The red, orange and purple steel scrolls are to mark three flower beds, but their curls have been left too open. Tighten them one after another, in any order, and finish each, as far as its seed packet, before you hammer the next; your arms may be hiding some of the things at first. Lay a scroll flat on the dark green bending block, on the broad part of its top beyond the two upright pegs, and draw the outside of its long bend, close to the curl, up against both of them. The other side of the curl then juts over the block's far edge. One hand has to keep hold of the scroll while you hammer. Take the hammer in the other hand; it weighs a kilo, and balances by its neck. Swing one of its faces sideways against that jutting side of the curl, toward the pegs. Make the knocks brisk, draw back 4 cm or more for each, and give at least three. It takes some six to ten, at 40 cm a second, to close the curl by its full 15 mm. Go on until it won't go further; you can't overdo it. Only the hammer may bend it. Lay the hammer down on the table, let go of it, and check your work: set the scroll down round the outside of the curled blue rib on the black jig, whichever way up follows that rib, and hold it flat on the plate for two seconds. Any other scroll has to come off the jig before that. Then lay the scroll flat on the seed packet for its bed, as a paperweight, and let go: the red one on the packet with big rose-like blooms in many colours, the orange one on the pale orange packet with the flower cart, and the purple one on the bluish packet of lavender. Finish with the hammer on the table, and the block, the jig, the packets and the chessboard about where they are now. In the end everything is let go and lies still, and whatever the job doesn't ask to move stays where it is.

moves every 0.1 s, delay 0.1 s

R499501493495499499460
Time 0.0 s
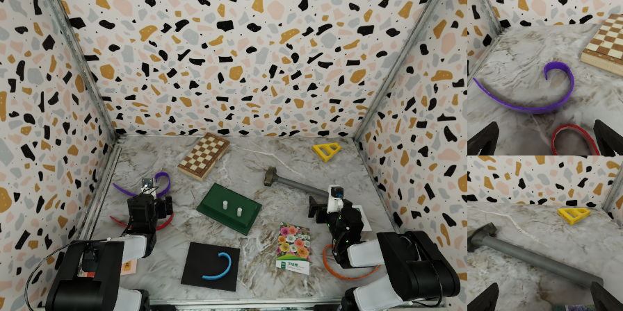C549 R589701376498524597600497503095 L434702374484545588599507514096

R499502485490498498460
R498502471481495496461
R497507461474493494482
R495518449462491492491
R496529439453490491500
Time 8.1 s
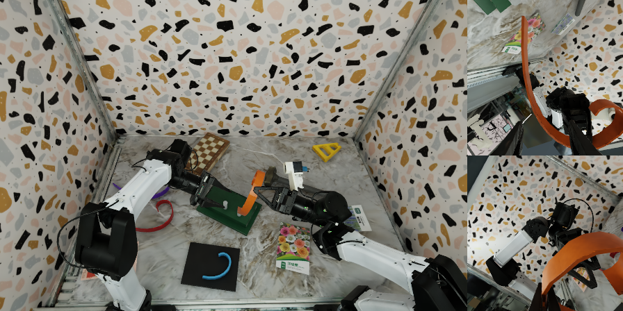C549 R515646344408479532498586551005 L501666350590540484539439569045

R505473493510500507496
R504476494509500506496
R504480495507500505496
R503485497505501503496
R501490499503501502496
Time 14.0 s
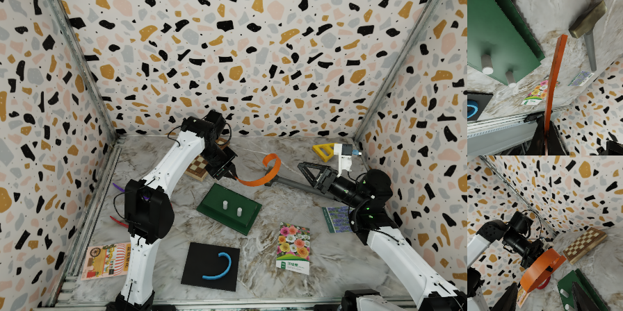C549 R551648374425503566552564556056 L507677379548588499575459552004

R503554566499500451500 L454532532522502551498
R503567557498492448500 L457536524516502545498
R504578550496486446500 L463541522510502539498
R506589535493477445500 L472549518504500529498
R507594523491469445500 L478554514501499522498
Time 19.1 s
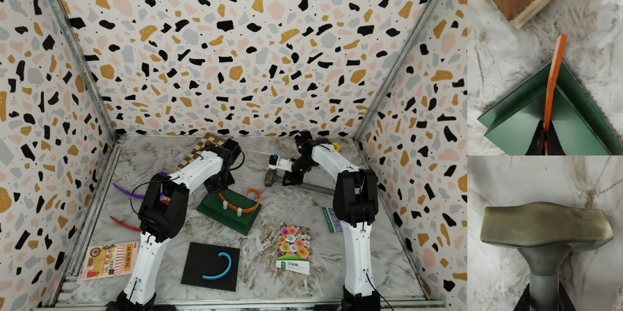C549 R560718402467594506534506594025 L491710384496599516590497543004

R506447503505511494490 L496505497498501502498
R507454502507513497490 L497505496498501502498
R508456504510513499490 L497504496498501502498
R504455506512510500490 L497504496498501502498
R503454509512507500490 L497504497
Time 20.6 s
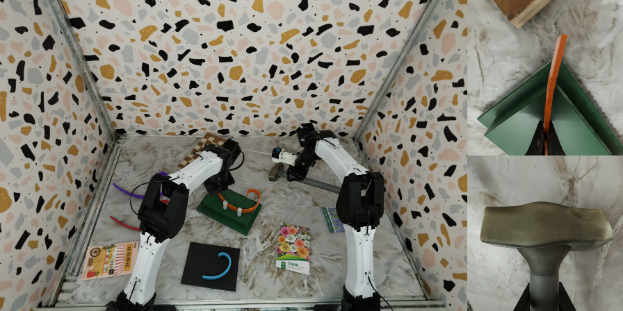C549 R563705400475596513548501588025 L491710384496599517590497543004

R498499506 L497504497
R498500505 L497504497
R498502505 L497504497
R499504503 L497504497
R499505502 L497504497
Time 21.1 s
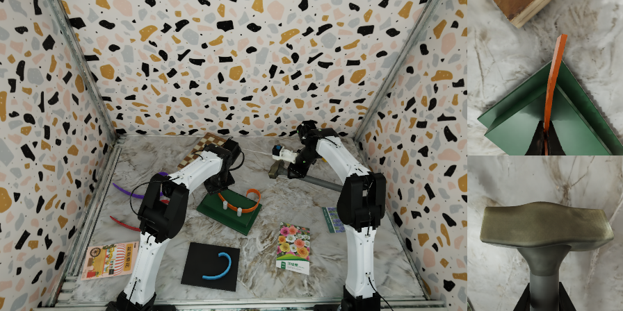C549 R563704401475596514548499588025 L491710384496599517590497543004

R499505502 L497504497
R499506501 L497504497
R499506501 L497504497
R499506501 L497504497
R499506501 L497504497
R499506501 L497504497
R499505500 L497504497
R499504500 L497504497
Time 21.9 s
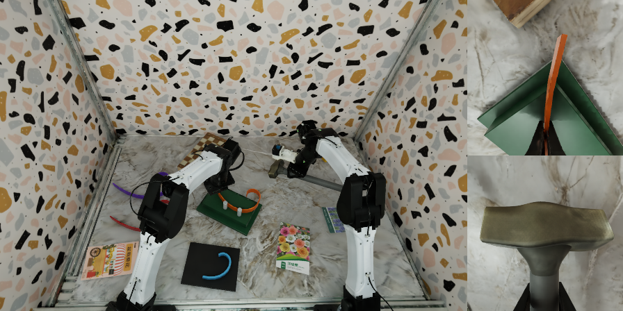C549 R563704401475596515547499588025 L491710384496599516590497543004

R499502499 L497504497
L497504497
L497504497
L497504497
R502510499 L497504497
R503521498 L497504497
R503519497 L497504497
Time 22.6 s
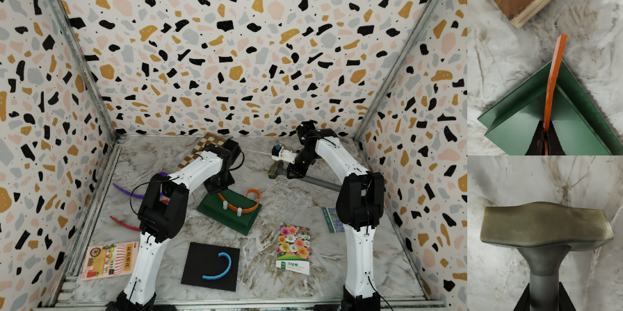C549 R562706402474596515547499588025 L491710384496599516590497543004

R503513494 L497504497
R462504463 L497504497
R421501433 L497504497
R467498466 L498504497498501502498
R525484517 L498504497498502502498
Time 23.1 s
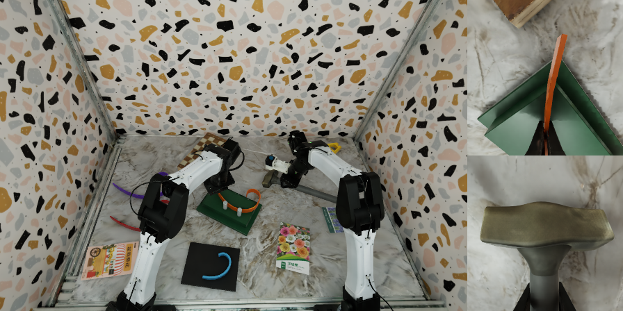C549 R553715392476597511546501589025 L491710384496599516590497543004

R556478550506504503490 L497504497498502502498
R564486543505507499490 L498504498
R542503511500505494490 L498504498
R507513485493498494490 L498504498
R443513446492493498490 L498504498
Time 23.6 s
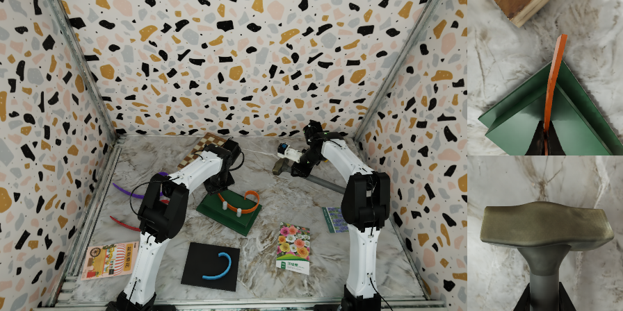C549 R567707404474595520552496585025 L491710384495599516591497542004

R404510420495494499490 L498504498
R461503461497498499490 L498504498
R535484521 L498504498499502501498
R570473558507507503490 L499503498
R569482550507508500490 L501503500
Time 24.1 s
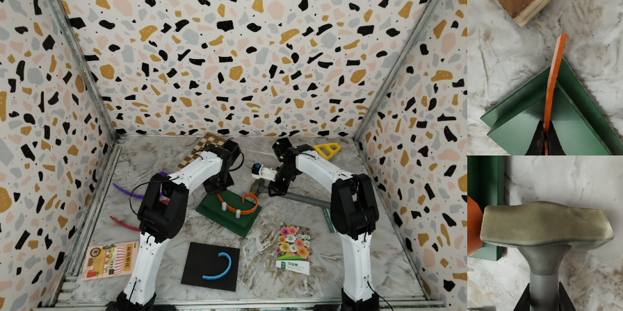C549 R548712391471595508541505591025 L490710383494599515591499541004

R543500517502505495490 L501503500
R509510488494499495490 L501503500
R448511450493495498490 L502503500
R410507425496497499490 L502503500
R467500466 L502503500
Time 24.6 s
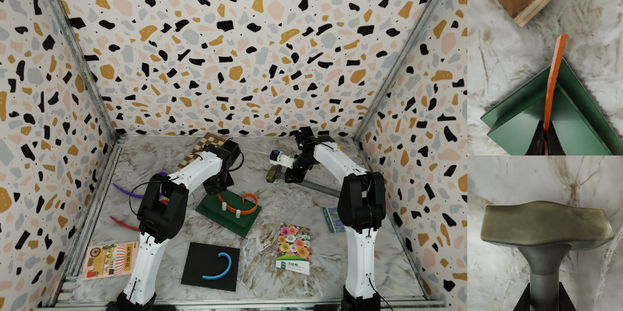C549 R557712396475596514546500589025 L490710383494599516591499541004

R539482526502503501490 L501503500499502500498
R572473560508508504490 L501503499
R570482552507510500490 L503503501
R545498519503506495490 L503503501
R511507493496500496490 L502503501
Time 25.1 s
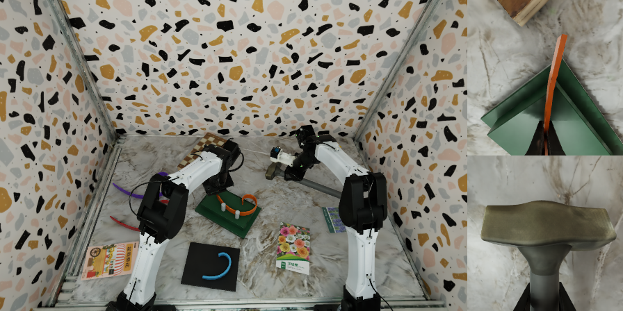C549 R562708402472594519550497587025 L490710383494599515592500539004

R452508454495496499490 L502503502
R414505429497498500490 L502503502
R470498470 L502503501
R540481529503504501490 L503503501
R571472562508510504490 L503503501
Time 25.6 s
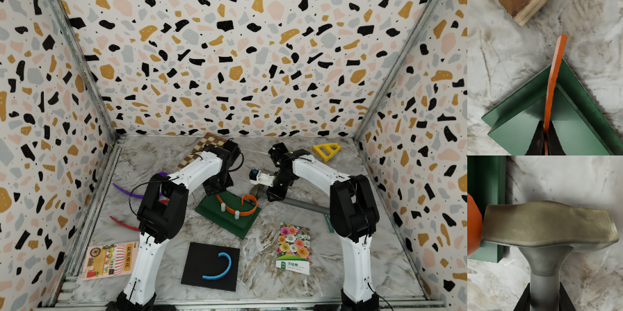C549 R543715383475597505539505592025 L490710382493599515592501538004

R570483552507510500490 L503503502
R545499520503507495490 L503503503
R512507494497500496490 L503503503
R495507489496497499490 L504503503
R499503496 L504503503
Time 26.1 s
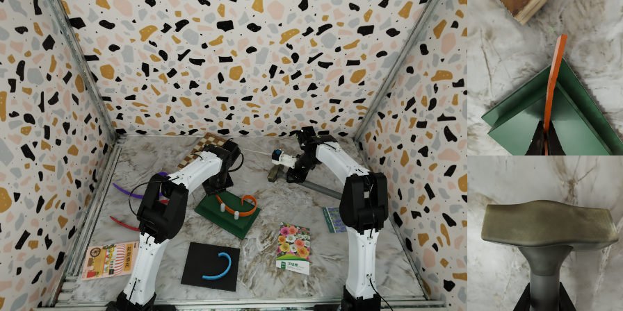C549 R561709399474595515547499588025 L490710382493599514592501538004

R509502501 L503503503
R514502504500504499490 L503503503
R515502504500504499490 L503503503
R510501504500503499490 L503503502
R504501502 L503503501
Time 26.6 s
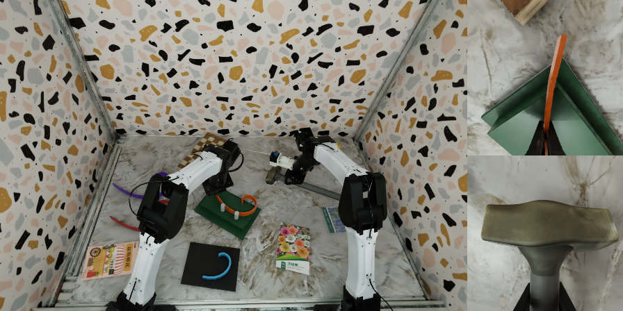C549 R562709398473595513547501588025 L490710382493599514592501539004

L503503501
R497501500 L502503501
R498501501 L502503501
L502503501
L502503501
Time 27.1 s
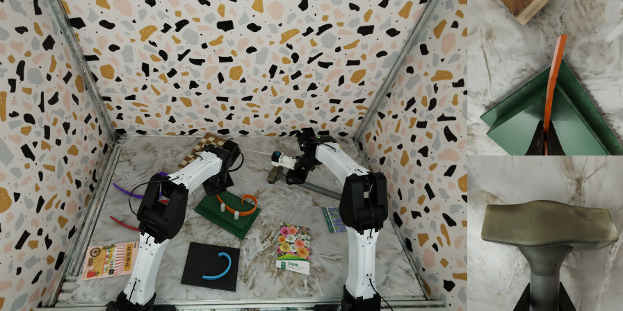C549 R562710398474596513547501588025 L490710383493599515592500540004

R499498501 L502503500
R499497501 L502503500
R498497501 L502503500
R498497501 L501503500
R498497501 L501503500
R499497501 L501503500
R500497502 L501503500
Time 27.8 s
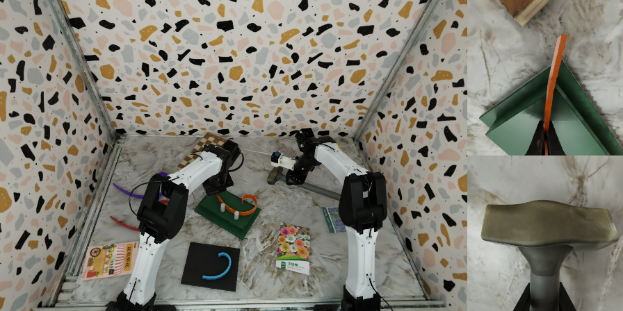C549 R562711398474596513547501588025 L490710383494599515592500540004

R500497502 L502503500
R500497502 L502503499
R498495507501497500490 L505497506
R495492512501493500490 L507491512
R493491517501489499490 L509478515
R491493516500486499490 L508465512500500500498
R493506505500488503490 L505450507
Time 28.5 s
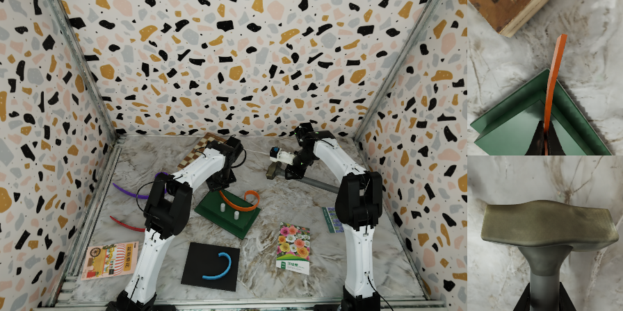C549 R560706405473595516542497591025 L493710388493599514592501540004

R496517495499491506490 L503435503503500499498
R498527488498494511490 L499417498510499494498
R497528490501495515490 L496408492516499490498
R497517498505497516490 L489414470517495489498
R497503507509498515490 L485413457519491487498
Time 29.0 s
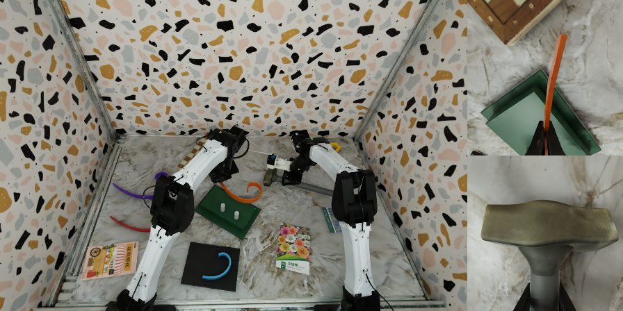C549 R559720402465593510536504593025 L492699387493599514591500541004

R496497507508498511490 L484424446518487487498
R495498502505498508490 L486438444517484488498
R496498499504498506490 L486457442513482490498
R496497499503498506490 L483469441510481491498
R496497499502498506532 L481474440508479492498
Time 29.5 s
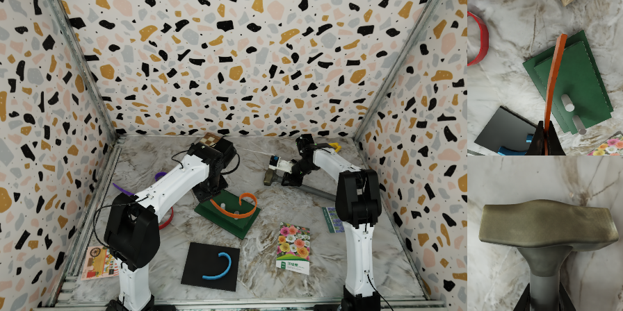C549 R559721404461591515536500593025 L484688362495598518584494554004

R496497499502498506532 L480475439508478493498
R497498498501498505527 L480477439507478494498
R503508490496499501500 L478482436504477495498
R507512484492499498500 L476489435501476497498
R509508483491500497500 L474494433499475498498
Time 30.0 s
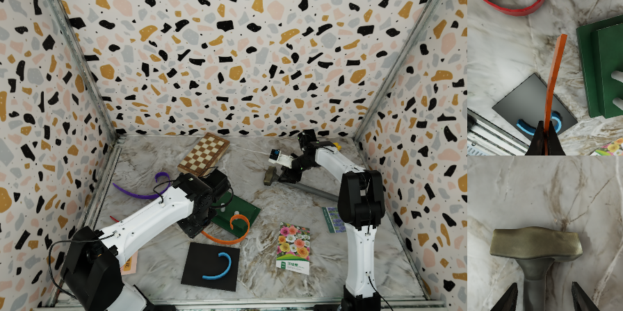C549 R556714409453586523534494594056 L476689335491599514569495572004

R507496484492500497500 L477503439499477499498
R505483487493500497500 L479510445499479499498
R504478491495501498500 L487515465500484497498
R504478492496501498500 L493518481502488496498
R505490489495501498500 L501514496505493494498
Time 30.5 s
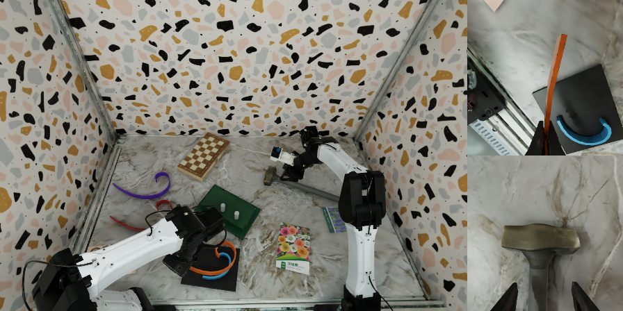C549 R556709407454586520534496594056 L467699313482598504552506585004

R505500489494501498500 L506510503507496492498
R505505489493501497500 L509499506507498491498
R504506491494501497500 L509492507507499492498
R504506492495501498500 L508487506506500492498
R504508492495501498500 L506487505506500493498
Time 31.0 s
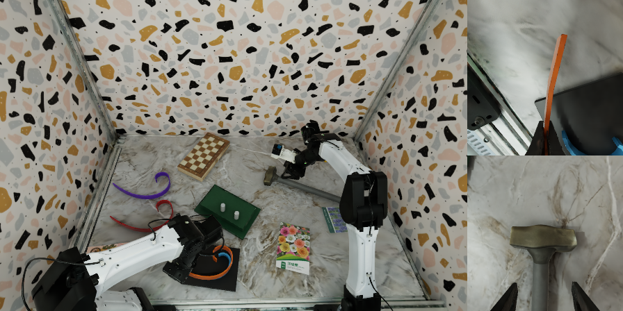C549 R556706406454587520534497594056 L467706312483598503547505588004

R504508493495501498500 L505486503505500494498
R504508495496501498500 L504486503505500495498
R503507497497501498500 L503487503504500495498
R503506499 L503489502503500497498
R503506500 L502492502
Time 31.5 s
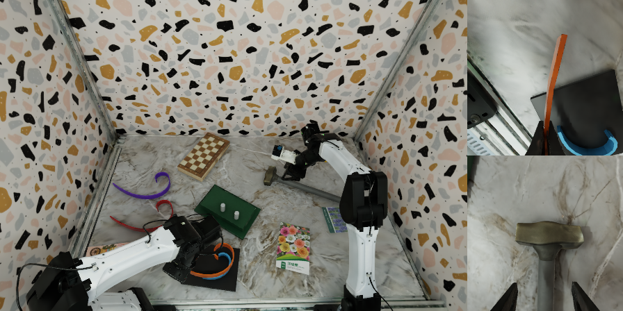C549 R557706404455588517534500594056 L467704312487599507547500588004

R502505501 L502495501
R501505501 L500498501
R500504501
R500504501
R500504501
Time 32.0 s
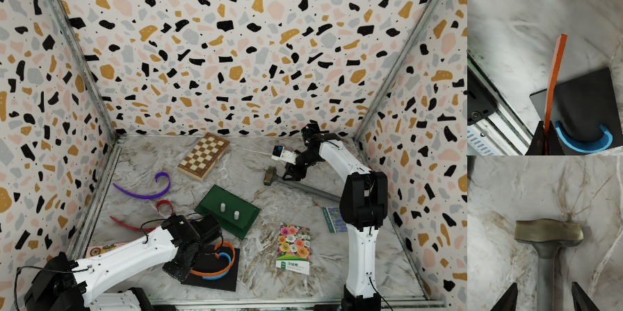C549 R558706404456588517534499594056 L468703312487599507547500588004

R499503500
R499502500
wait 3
L501507500
L501514500
L500522500
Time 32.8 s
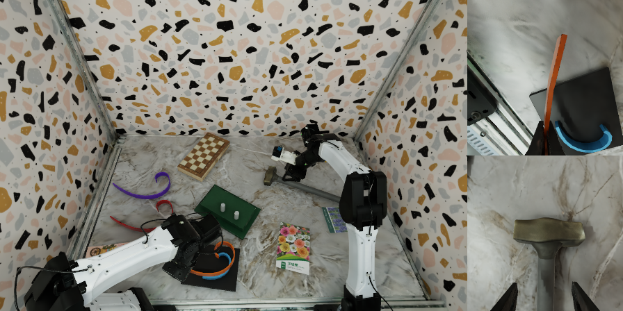C549 R558707404456588516535500594056 L468703313488599508547499588004

L499529499
L499529498
L500526500
L501518501
L501512500
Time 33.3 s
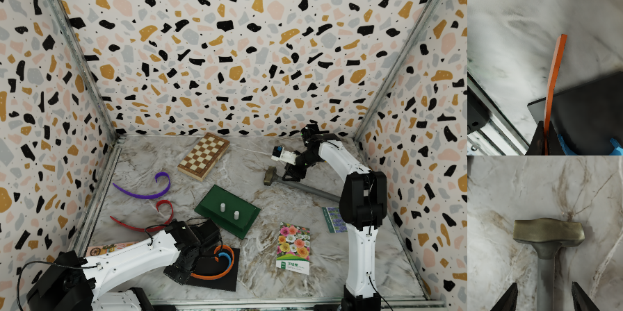C549 R558707404456588516535500594056 L468710312487599508547499588004

L500509500
L499508498
L498508498
L497508497
L497507497
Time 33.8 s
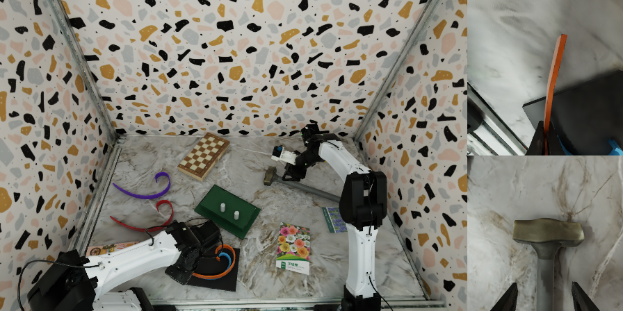C549 R558707405456588516535500594056 L468711313488599508547498588004

L498504498
hold
hold
hold
hold
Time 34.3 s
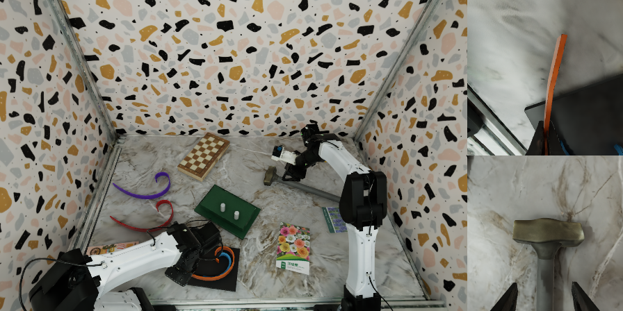C549 R558707405456588516535500594056 L468713312488599508547499588004

hold
L499504500
L499508500
L499511500
L500512502501501500498
L499508506501505499498
L499505509501508499498
L498502511501510499498
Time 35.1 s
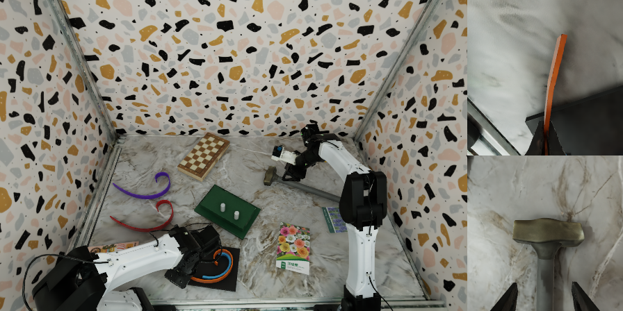C549 R558707405456588516535500594056 L467717312487599508549500587004

L496502512501511499498
L496504508500509501498
L497506505500507502498
L499505503500505502498
L500503502500503501498
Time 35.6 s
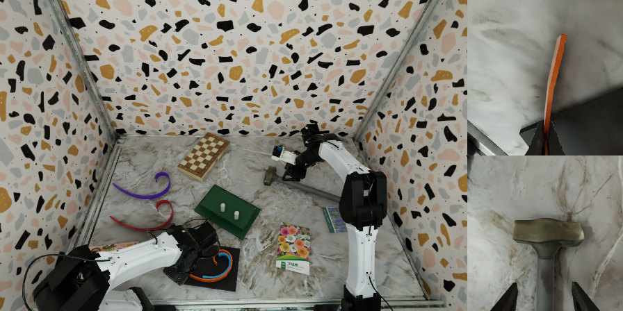C549 R558707405456588516535500594056 L466718315487599509555500583004

L499502501
L499502501
L499503501
L499502501
L499502500
L499502500
L499502500
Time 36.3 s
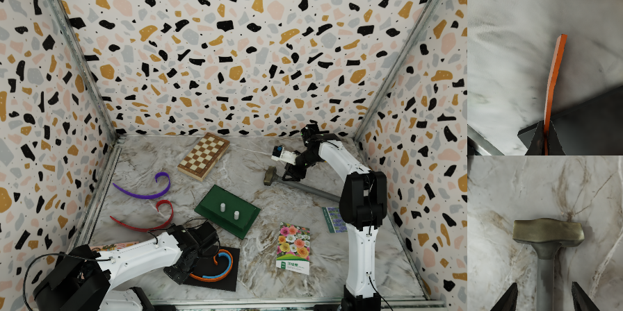C549 R558707405456588516535500594056 L466718315487599510556499583004

L499502499
L499502499
L499502499
L499502499
L499502499
L499502499
L499502499
L499502499
L499502499
L499502499
L499502499
L499502499
L499502499
L499502499
L499502499
L499502499
L499502499
L499502499
L499502499
L499502499
L499502499
L499501499
L500499500500500500498
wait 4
L499489500
L499479500
L500466500
L501454501
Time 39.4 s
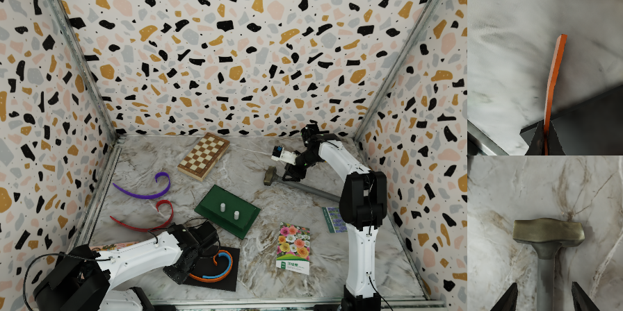C549 R558707404456588516535500594056 L466716315486599509557501582004

L500448500
L497448498
L484454500499502501498
L472459504499505502498
L451472512499510502498
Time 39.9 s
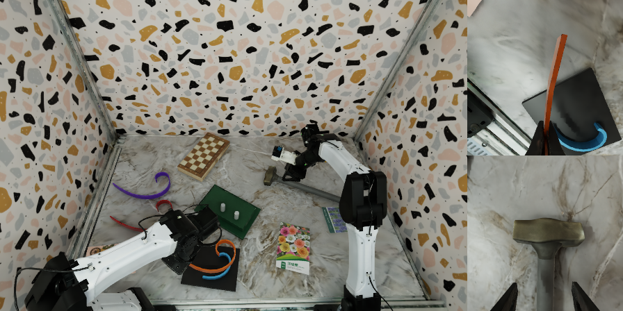C549 R558707404456588516535500594056 L466700318488599511557498582004

L437482519499515502498
L429490522499521501498
L429496522499527501498
L432501520499533501498
L436501522501535499498
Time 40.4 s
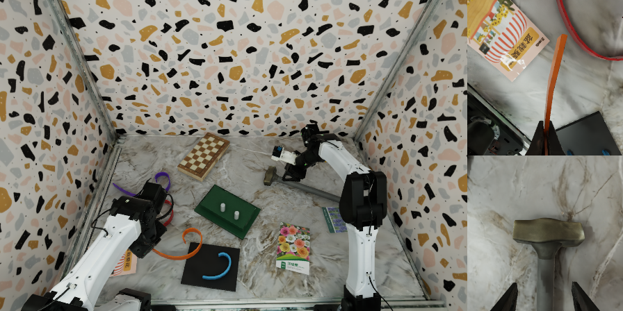C549 R558707404456588516535500594056 L438696325486599508561502579004

L436502522502537498498
L435502523503537498498
L434500523505538498498
L432496524508538499498
L438498520509535500498
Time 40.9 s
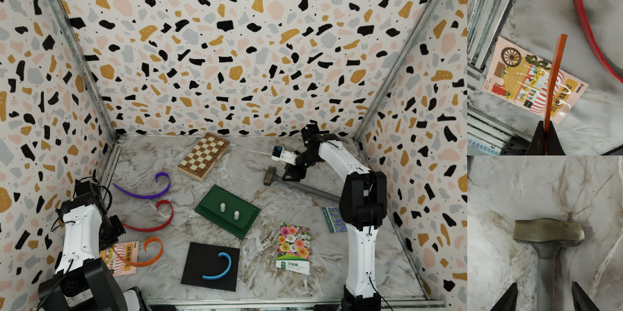C549 R558707404456588516535500594056 L406701328493600505583503555004

L446501516508532500498
L467505514508524500498
L483508513507518500498
L495502513508511500498
L501499511507507500498
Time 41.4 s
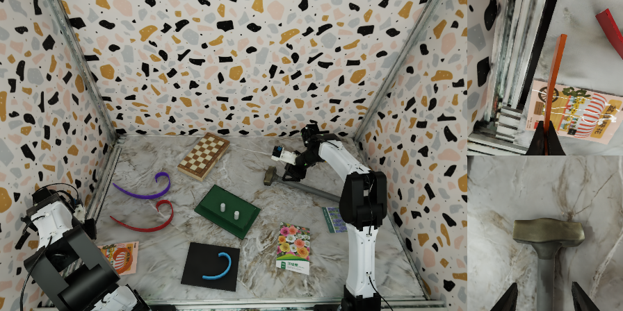C549 R558707404456588516535500594056 L391705329495599509594502533004

L504497508506504499498
L504497506505502498498
L504496506504501498498
L504495506504501498498
L504495505504500498498
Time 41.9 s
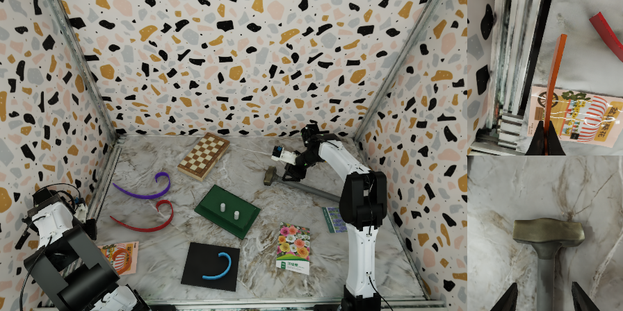C549 R558707404456588516535500594056 L391706330495599511595501530004

L502496504503500499498
L501496503
L500496501
L499496501
L499496500
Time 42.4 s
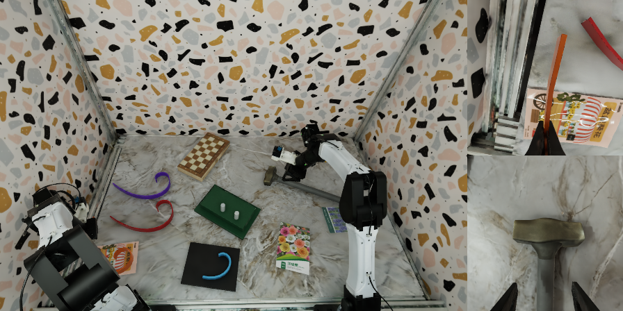C549 R558707404456588516535500594056 L392706331497599513595499530004

L499497500
L499498500
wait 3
L499508501
L499517501
L500526500
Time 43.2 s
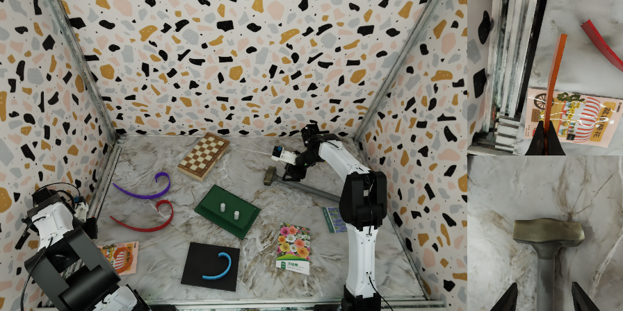C549 R558707404456588516535500594056 L392705331496599515595499530004

L502535499
L502536499
L500534500
L499529501
L499525501
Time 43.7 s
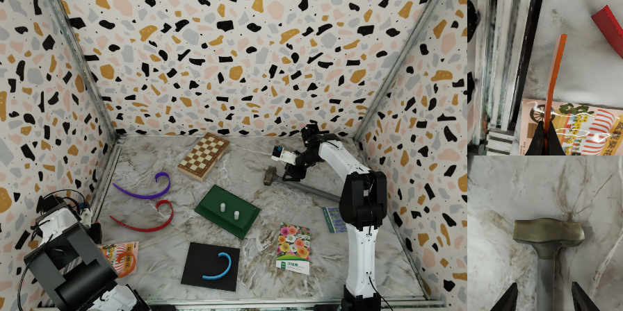C549 R558707404456588516535500594056 L392714331496599515595499530004

L500519500
L501515498
L502510497499499499536
L503508496498499498536
L504507496498499498523
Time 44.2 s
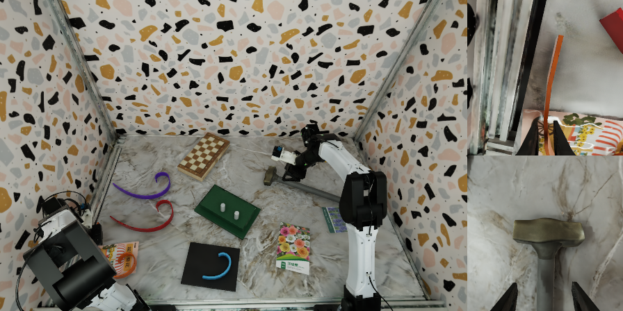C549 R558707404456588516535500594056 L391717332495599516595500530038

L504505496
L504495496
L503485496
L507471499500500499500
L512464500502501499500
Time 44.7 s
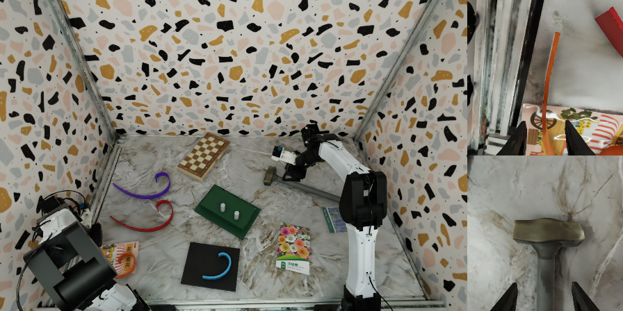C549 R558707404456588516535500594056 L392713332495599516595500530038

L537473502507507497500
L560486505511512495500
L578500508514516493500
L583508508515517492500
L580510512517516492462
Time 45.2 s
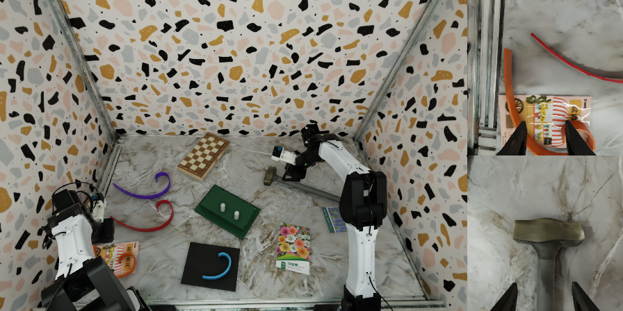C549 R558707404456588516535500594056 L409702335498595531599497515038

L576507517520515493462
L574505520522514494485
L573503522522513494500
L572502523522512494500
L569501524522511494500
